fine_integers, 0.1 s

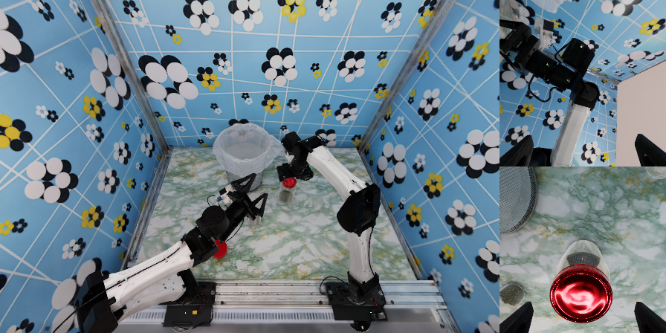R 408 -102 159, 18 4 -98, 16 -99 -1, 92. L 243 51 342, 77 -63 13, 19 41 89, 92. Camera -118 77 881, 64 0 -77, 0 -100 0
40765,-10224,15949,-30918,-2499,-2882,9189,24314,5143,34179,11437,8991,3586,9159

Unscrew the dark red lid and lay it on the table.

41039,-9947,14971,-30889,-2497,-3042,9220,24318,5150,34189,11431,8992,3588,9198
